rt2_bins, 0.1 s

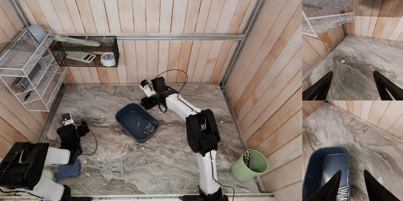R 493 -38 127, 46 51 -73, 65 -75 -11, 50. L 372 349 92, 88 34 -32, 36 -93 -1, 86. Camera -123 -61 883, 64 -1 -77, -1 -100 0

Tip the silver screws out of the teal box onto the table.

0 128 129 128 128 128 129 108 128 128 128 128 128 128 0
